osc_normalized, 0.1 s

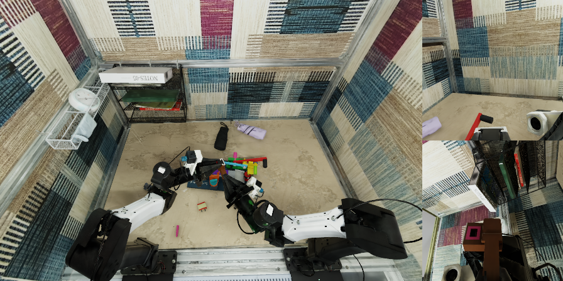R 218 16 252, 84 52 14, -8 39 -92, 12. L 260 48 281, 25 -96 15, -96 -27 -6, 14. Camera -109 69 863, 63 0 -78, -2 -100 -1

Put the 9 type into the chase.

[-0.003, 0.001, 0.000, 0.000, 0.000, 0.000, 0.87, 0.001, 0.004, -0.016, 0.003, 0.006, 0.004, 0.83]
